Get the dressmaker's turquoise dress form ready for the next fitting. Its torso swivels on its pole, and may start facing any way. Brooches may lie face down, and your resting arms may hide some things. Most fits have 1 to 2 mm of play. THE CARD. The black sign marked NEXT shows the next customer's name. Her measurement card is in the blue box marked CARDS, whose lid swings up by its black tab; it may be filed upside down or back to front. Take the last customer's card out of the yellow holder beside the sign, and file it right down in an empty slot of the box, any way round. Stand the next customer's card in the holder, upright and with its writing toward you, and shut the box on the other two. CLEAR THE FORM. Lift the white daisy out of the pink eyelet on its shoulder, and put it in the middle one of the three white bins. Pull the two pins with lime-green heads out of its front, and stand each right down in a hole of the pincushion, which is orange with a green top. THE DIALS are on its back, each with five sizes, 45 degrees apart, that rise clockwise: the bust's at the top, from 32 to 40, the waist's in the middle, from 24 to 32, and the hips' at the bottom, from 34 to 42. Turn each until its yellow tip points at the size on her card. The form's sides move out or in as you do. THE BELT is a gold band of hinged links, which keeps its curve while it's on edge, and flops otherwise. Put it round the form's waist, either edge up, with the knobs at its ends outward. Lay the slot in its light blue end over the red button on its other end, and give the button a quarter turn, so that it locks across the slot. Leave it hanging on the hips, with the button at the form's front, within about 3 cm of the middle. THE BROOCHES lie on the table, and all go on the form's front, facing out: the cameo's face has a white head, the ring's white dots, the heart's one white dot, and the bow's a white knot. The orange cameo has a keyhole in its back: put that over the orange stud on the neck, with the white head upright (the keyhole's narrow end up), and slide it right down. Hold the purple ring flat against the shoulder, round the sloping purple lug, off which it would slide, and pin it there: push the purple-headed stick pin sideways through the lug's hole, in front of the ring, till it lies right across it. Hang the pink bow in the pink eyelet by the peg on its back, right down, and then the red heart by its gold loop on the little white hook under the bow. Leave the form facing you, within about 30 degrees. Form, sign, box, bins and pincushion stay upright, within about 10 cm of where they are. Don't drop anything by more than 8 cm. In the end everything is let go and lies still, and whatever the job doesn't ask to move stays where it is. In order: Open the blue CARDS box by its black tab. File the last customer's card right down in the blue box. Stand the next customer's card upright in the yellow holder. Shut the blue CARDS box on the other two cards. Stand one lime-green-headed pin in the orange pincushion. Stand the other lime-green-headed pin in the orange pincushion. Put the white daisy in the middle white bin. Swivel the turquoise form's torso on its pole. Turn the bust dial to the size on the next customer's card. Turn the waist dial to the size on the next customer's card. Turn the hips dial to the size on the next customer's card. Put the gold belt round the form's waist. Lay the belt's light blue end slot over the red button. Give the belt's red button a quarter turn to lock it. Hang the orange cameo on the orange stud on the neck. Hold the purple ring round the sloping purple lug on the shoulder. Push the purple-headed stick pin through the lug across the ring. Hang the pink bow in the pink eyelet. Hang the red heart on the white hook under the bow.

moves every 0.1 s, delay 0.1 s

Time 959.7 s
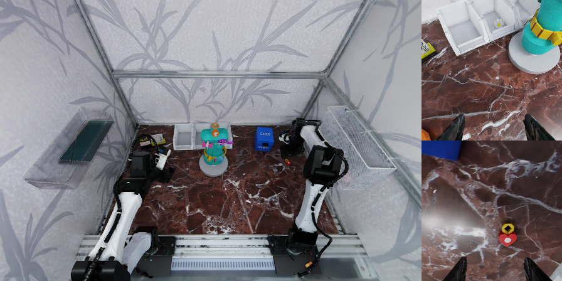C551 R613711392500600503596499526056 L453679356533565569590500457056

R506513493495498501500
R504511493495498501500
R502510493495498501500
R501510492495498501500
R501509492495498501500
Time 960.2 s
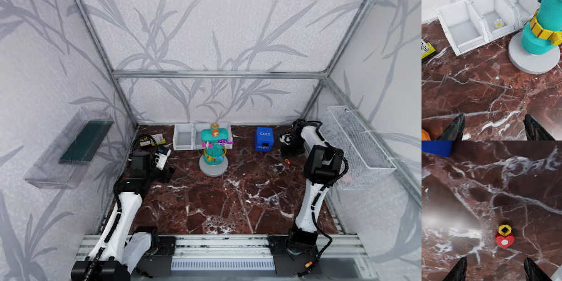C551 R614712392500600503596499527056 L453679356533565569590500457056

R501509492495499501500
R501508493495499501500
R501505495497499500500
R500501496
R499498497
